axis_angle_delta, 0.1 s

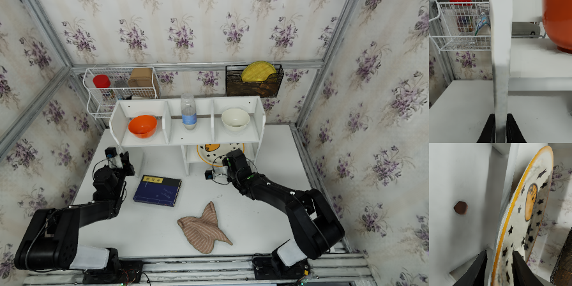R 387 -123 136, 80 24 -55, 52 16 84, 28. L 400 308 190, 100 3 -5, 3 -100 0, 10. Camera -144 -63 876, 66 -1 -75, -2 -100 -1

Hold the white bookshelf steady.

right position: -0.2 -0.1 0.1; rotation: -0.65 0.66 -0.38 0.2; gripper: 2.8
left rotation: -0.06 0.01 -1.00 0.1; gripper: 0.0
